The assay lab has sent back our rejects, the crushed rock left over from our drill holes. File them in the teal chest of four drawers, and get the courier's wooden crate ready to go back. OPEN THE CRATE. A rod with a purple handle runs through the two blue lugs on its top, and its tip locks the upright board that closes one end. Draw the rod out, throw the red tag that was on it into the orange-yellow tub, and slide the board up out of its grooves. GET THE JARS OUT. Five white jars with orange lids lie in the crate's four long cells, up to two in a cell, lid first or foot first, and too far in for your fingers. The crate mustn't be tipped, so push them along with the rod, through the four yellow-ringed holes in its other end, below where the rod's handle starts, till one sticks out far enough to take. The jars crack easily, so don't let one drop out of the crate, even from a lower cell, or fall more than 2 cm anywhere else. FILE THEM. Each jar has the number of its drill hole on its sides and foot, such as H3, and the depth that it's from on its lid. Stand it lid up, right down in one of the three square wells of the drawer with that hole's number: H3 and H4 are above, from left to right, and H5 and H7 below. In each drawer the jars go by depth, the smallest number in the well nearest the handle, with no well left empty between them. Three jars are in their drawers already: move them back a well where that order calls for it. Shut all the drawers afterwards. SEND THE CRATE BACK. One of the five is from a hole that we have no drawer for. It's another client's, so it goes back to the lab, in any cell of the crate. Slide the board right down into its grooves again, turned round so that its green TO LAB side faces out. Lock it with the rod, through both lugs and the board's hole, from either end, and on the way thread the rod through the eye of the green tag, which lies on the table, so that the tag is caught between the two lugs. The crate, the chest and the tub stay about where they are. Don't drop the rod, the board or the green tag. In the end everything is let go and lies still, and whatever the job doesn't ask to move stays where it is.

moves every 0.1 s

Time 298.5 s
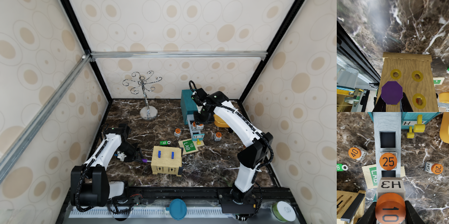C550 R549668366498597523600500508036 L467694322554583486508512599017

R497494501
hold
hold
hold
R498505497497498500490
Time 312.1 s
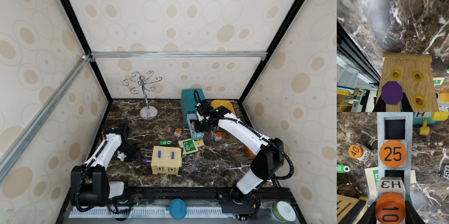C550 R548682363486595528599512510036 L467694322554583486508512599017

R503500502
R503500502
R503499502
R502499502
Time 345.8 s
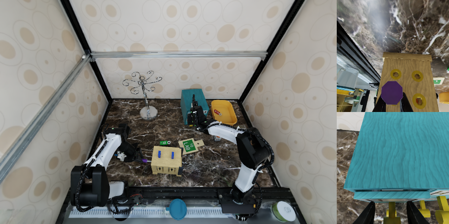C550 R544692400491560579599501510042 L467694322554583486508512599017

R498500511
R499500509
R499501509
R499500509
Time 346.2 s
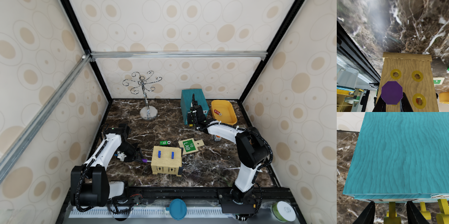C550 R544692401492561579599501510042 L467694322554583486508512599017

R499500507
R499501504
R499501504
R500501504
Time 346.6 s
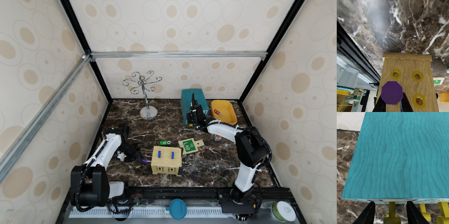C550 R544692402492561579599500511042 L467694322554583486508512599017

R499500504
R499500504
R499500504
R501496490501502500500
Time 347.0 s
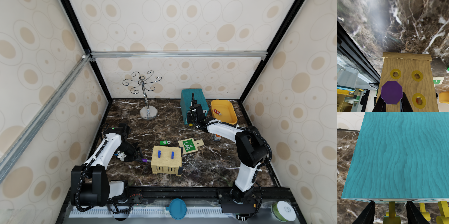C550 R544692402492562578599500511042 L467694322554583486508512599017

R503491475501503499500
R504490473501503499500
R503474469509504503508
R499457470517504507508
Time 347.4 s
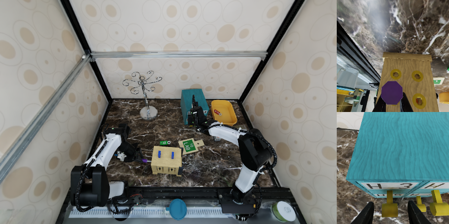C550 R545690396493560580600499509047 L467694322554583486508512599017

R497467470524504510505
R496479475528504512500
R498503480524503510500
R500516484520502508500
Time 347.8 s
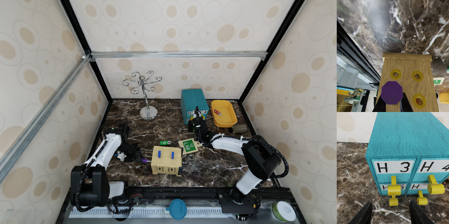C550 R544690388491543590600503509050 L467694322554583486508512599017

R500519487518501507500
R500515489515500506500
R500518494509499503500
R500515499505499501500
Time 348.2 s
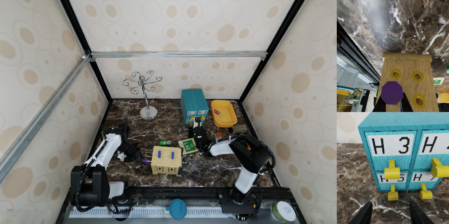C550 R545700387490534593599505509050 L467694322554583486508512599017

R500518501502499499500
R500516498
R501516497498499498500
R502515497
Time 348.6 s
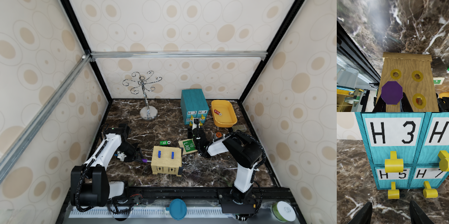C550 R544705388490534593599503510050 L467694322554583486508512599017

R502516497498499499500
R501517497498499498500
R500513497498498499500
R499510497498498499500
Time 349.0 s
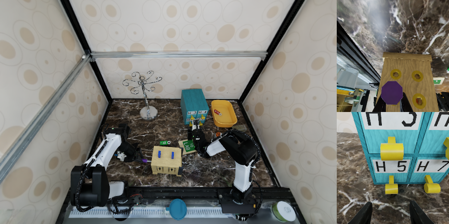C550 R545710388491537592600501510050 L467694322554583486508512599017

R500508498
R499508498
R499509498499499499500
R498506498
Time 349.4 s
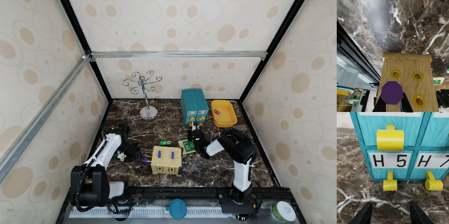C550 R546713388491539592600500510050 L467694322554583486508512599017

R498501498
R498499498
R498499497
R499500497
R499500497
R499500497
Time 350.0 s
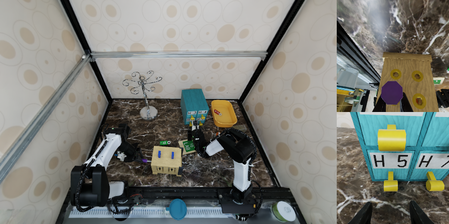C550 R545713388491539592599500510050 L467694322554583486508512599017

R499500497
R499501496
R500501497
R501501497
R501501498
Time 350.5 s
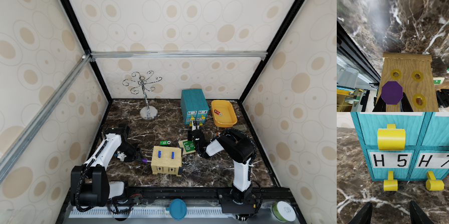C550 R546713388491539592599500510050 L467694322554583486508512599017

hold
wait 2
R499501508
R498503514
R496504519
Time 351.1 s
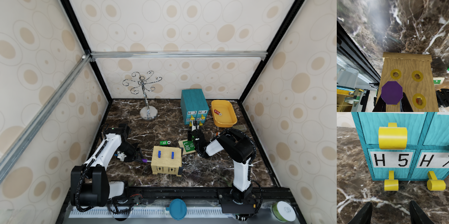C550 R545714388490539592599500511050 L467694322554583486508512599017

R496506520
R497506518
R498506514
R498505513
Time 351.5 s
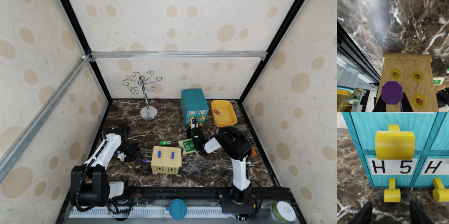C550 R544715393490538592599501511050 L467694322554583486508512599017

R498505513
R498506513
R498507513
R499506510
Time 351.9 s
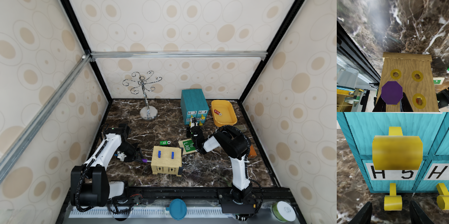C550 R544715396490538592599501511050 L467694322554583486508512599017

R500505507
R500504505
R499504505
R500504505499500499495
R500504505499500499495
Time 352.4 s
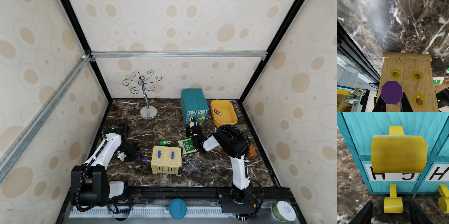C550 R544716397489538592599501511047 L467694322554583486508512599017

R500504503499500499494
R500504501499500499494
R500504500499500499494
R500503500499500500494
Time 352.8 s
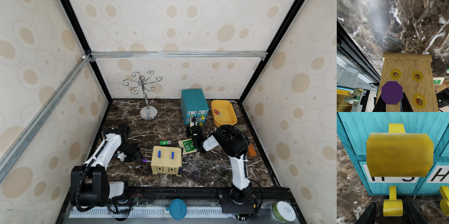C550 R544716397490539592599500511038 L467694322554583486508512599017

R500501500499500500494
R500500500500500500494
R500499500500500500494
R500499500500500501494
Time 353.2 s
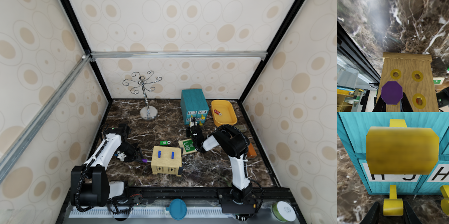C550 R544717397490539591599500511030 L467694322554583486508512599017

R500499500500500501494
R500499500500500500494
R499499500500500500494
R498499499500500500494
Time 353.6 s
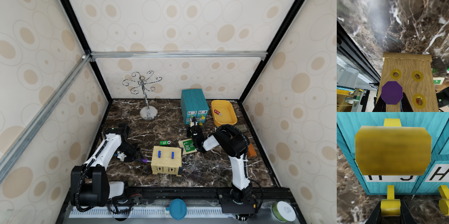C550 R545717398490539591599500510022 L467694322554583486508512599017

R498499499500500501494
R499499500500500500495
R500499500500500500495
R500499500500500501507
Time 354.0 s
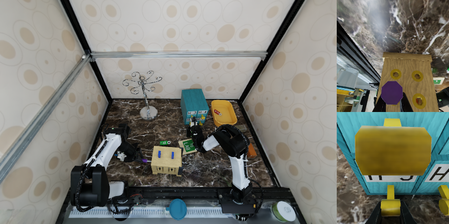C550 R545717398490539591599500510022 L467694322554583486508512599017

hold
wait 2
R501498487501501501500
R503498474501503501500
R508505462497504499500
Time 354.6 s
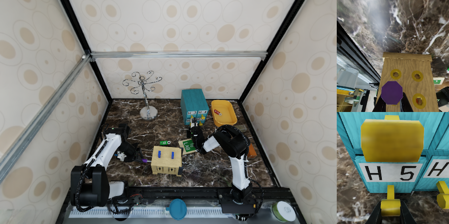C550 R545717394491539591599500510022 L467694322554583486508512599017

R511511456493504497500
R511514461491504495500
R513516458488504494500
R516518452485503492500
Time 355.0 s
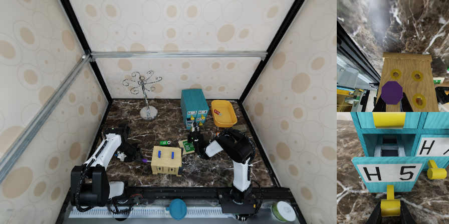C550 R546717384492544589600501508022 L467694322554583486508512599017

R517520450485503491500
R519520448484502490500
R520520447484502490500
R521520450484502489500
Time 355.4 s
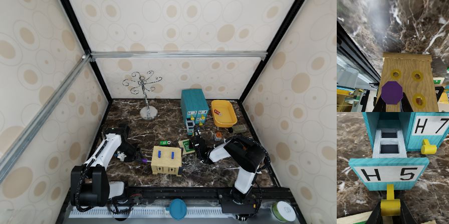C550 R547717371493553585600501508022 L467694322554583486508512599017

R522518448485502489500
R522516446485502489500
R522516452487502489500
R521513456488502490500
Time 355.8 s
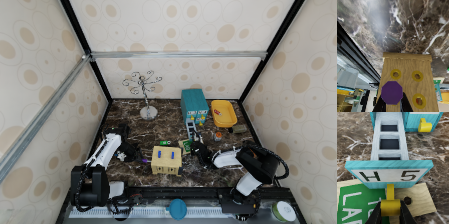C550 R549718359493561579600500508022 L467694322554583486508512599017

R519510460490501492500
R515505464493500494500
R511500469496500496500
R510500481498501496500
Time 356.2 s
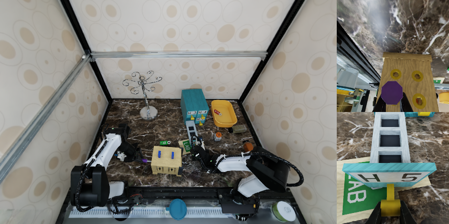C550 R550718350493566574600501509022 L467694322554583486508512599017

R509500489499501496500
R509500494500501496524
R508500494501501496524
R508500495501501497515
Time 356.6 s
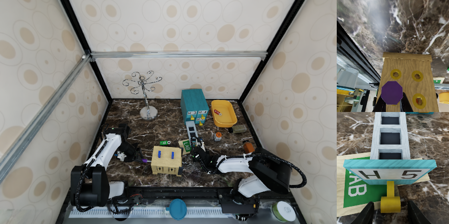C550 R550718348493567574600500510045 L467694322554583486508512599017

R508500497501501497500
R508500498501502497500
R506500499
R510495490498501494510
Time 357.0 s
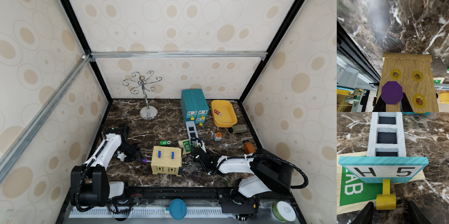C550 R551717348495567574600498509046 L467694322554583486508512599017

R515488480495501490510
R512473482492499492505
R508461490490498495500
R500463501484497498500
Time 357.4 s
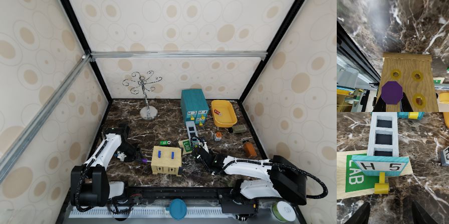C550 R554707344498570571599494510056 L467694322554583486508512599017

R495474504476496500500
R495487506470496498500
R495493505468496497500
R492495508474496498500
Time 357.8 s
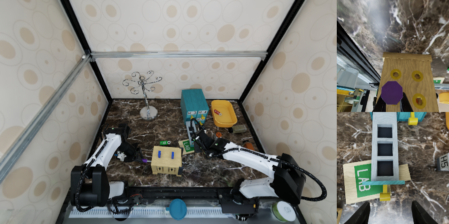C550 R552698350498583556600497508056 L467694322554583486508512599017

R491493511482496500500
R489491515488497502500
R487489520491498503500
R489492516494498503500
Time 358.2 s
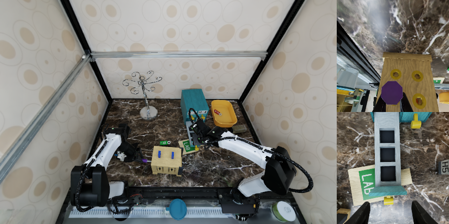C550 R550693356498588548600499507056 L467694322554583486508512599017

R492497508495497502500
R495502500495497501500
R495503500496497501500
R494502502497497501500
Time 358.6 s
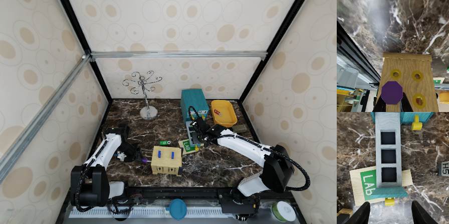C550 R549693356498589546600499508056 L467694322554583486508512599017

R494501503497497501500
R495501503498498501500
R497500502
hold
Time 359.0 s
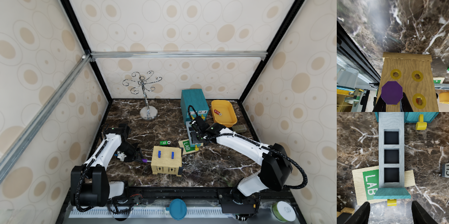C550 R548693357496590544600500510056 L467694322554583486508512599017

hold
hold
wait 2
R515502501494499500508
R530504502489497500508
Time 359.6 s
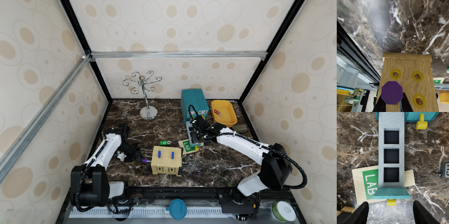C550 R550694358496591542600501509061 L467694322554583486508512599017

R532504502488497500505
R532503502489496500500
R530502503490495500500
R529502504491496500500
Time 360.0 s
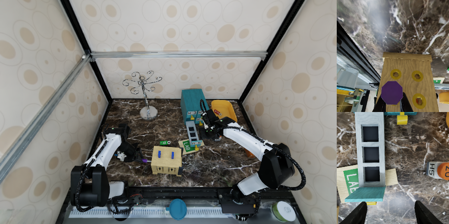C550 R563694361496594533600502508064 L467694322554583486508512599017

R534503506490497499500
R535504506490497499500
R532504505491497499500
R532503508493497500500
